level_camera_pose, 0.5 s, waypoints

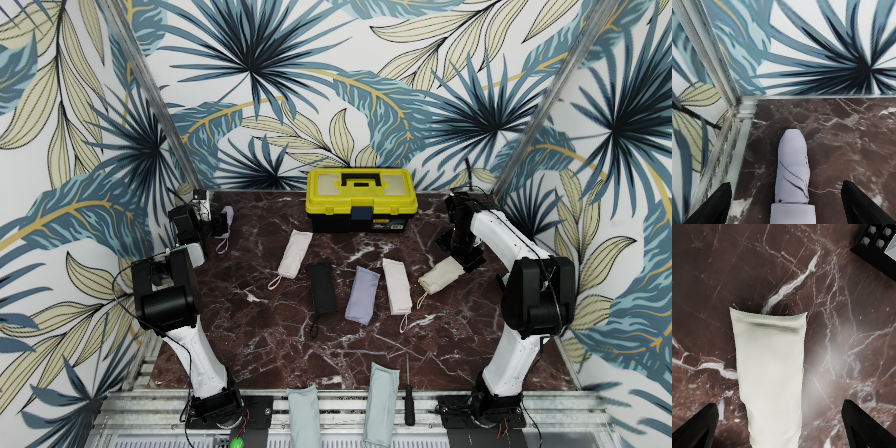R 372 785 489, 20 98 8, 54 -4 -84, 87. L -389 768 644, -6 42 91, 100 4 4, 78. Camera 881, 1 78 62, 100 -1 0
R593696372520598508554496416087 L403692411494542591600504504078

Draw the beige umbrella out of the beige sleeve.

R592697374518598510554499416088 L404701407497553585600500504078
